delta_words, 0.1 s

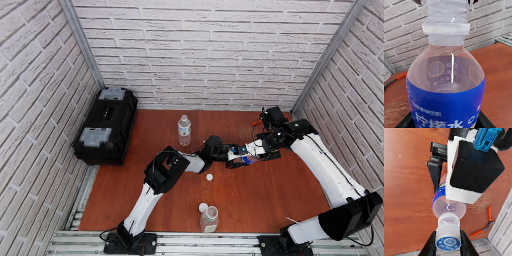R 288 670 424, -9 95 29, -20 -30 93, 29. L 267 777 460, 99 13 0, -4 30 -95, 60. Camera 897, 2 78 63, 100 -2 0

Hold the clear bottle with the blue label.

R left 2 down 16 away 6 tipaway 1 close 6 L right 1 up 1 away 1 tipaway 0 close 11
